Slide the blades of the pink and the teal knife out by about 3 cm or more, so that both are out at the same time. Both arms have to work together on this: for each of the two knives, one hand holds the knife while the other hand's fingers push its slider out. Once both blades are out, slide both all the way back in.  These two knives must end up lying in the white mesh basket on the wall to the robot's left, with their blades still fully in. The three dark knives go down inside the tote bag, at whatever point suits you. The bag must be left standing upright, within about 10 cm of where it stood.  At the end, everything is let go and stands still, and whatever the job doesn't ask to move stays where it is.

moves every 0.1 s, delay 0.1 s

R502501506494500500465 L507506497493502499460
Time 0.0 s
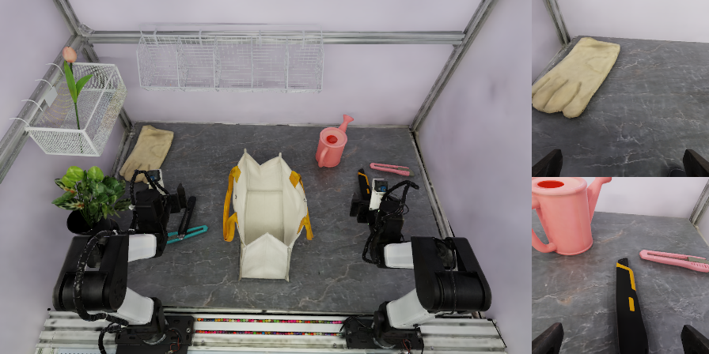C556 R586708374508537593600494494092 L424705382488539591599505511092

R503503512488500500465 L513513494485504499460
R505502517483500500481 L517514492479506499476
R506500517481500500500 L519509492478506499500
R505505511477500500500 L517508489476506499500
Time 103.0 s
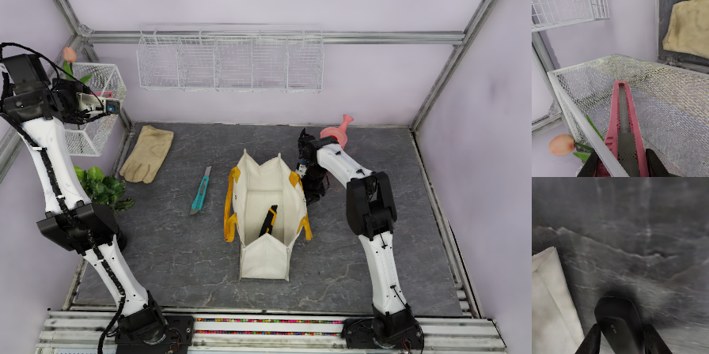C556 R532725374473593477596529502034 L385640410495560580481578441034

R503505499 L502495497501500501518
R503505499 L502494497
R503505499 L502489497
R503505499 L502488497503500501500
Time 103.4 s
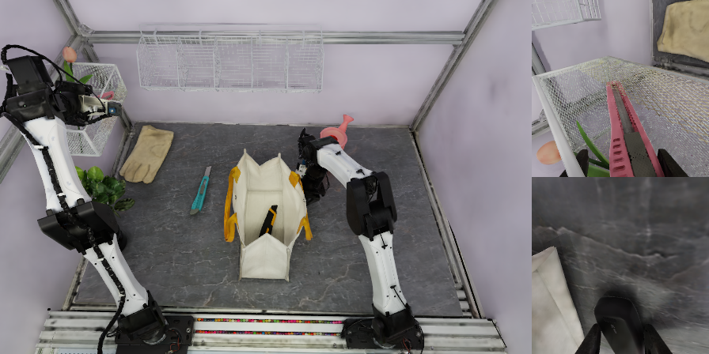C556 R532725374473593477596529502034 L385642410495562579482577439052

R504500499 L502485496504500501500
R504495499 L502482495504500501500
R507485499 L501479492505500501500
R509474499 L500477491506500500500
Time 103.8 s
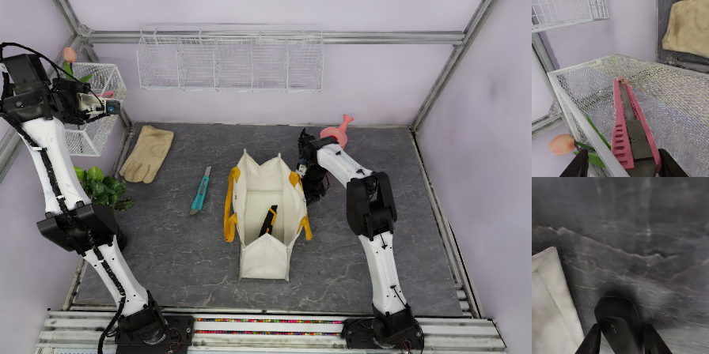C556 R532725374473593477596529502034 L386638409494559581480579441052

R515465499 L501476489506501499500
R520457500 L501473488507501499500
R522453500 L499471487509501497500
R526449501 L499470485511502495500
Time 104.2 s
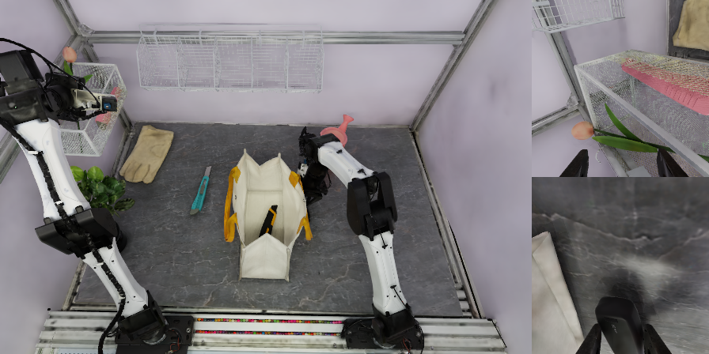C556 R534723374476594475597525503033 L386631407494554584479582446052

R522452501 L499471485512503493500
R515454500503499503490 L500474489512503492500
R508457499504499503490 L500479494512503492500
R505461499504499503490 L500486498510503491500
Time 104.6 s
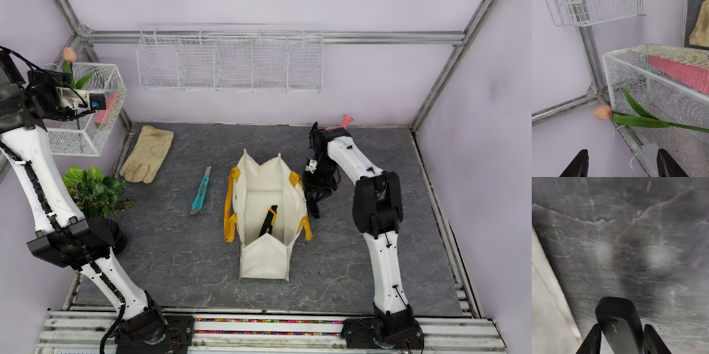C556 R541718374477594473597524502033 L386622401497545589481588456052

R504463500504499503490 L499490499508503492500
R503464501505500503490 L498488499507503493500
R503465502505500503490 L498489498506502494500
R503467501505501503490 L499490497506502493500
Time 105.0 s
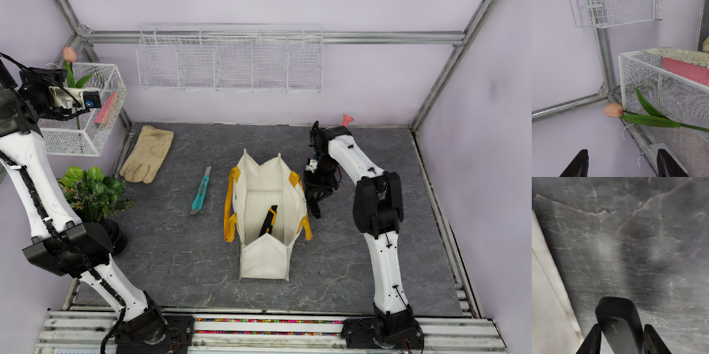C556 R541717373477593473597524503033 L386618400501538592485591463052

R503467501505501503490 L499490496506502493500
R503468502505501503490 L499492497505502494500
R502471502504501503490 L499495499503501495500
R501480501503500502490 L499499501502501496500
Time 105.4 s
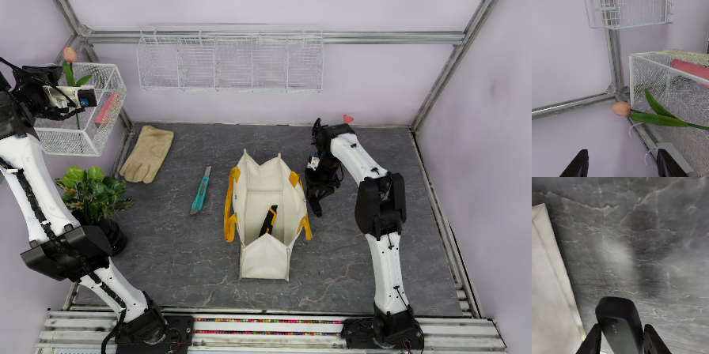C556 R542712374476594475597525503033 L386615399503533594487594468052

R499492499 L498502501500500496500
R498501498 L498503501500500496500
R498504499 L498502501500500496500
R498504500 L497502501
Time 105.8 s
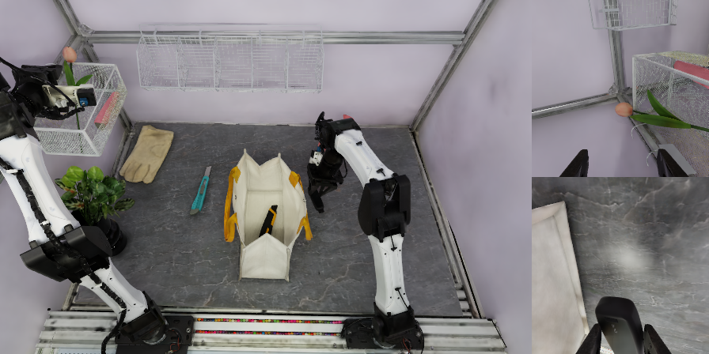C556 R542707374476594477597526504033 L386615399504532595488594469052

R497504500 L497503501
R498504501 L498503501
R498504501 L499503502
R499504501 L499503502
